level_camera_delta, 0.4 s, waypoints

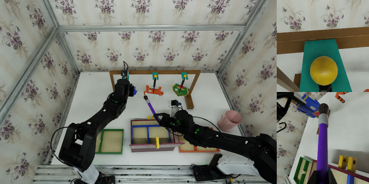R 97 732 401, -69 38 61, 61 76 22, 15. L -72 670 581, 8 37 92, 100 1 -9, 12. Camera 891, 0 79 61, 100 0 0

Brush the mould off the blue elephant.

R497503502498502501485 L500500501498460500488
